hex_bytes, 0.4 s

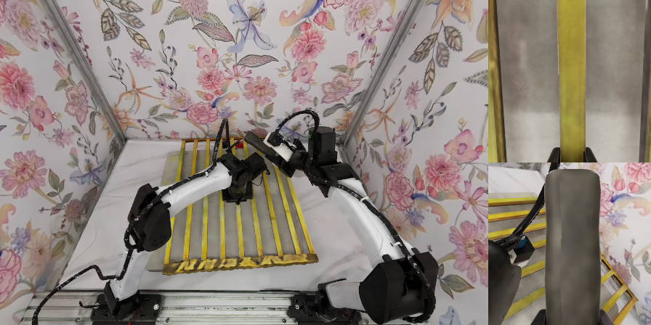R 96 530 503, -66 40 64, 50 -40 77, 31. L -16 721 456, -2 96 27, 100 0 8, 17. Camera 842, 1 75 66, 100 -1 0

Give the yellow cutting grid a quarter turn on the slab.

800800800800800800FFF80680C7FD7FD7FB7F3FFF
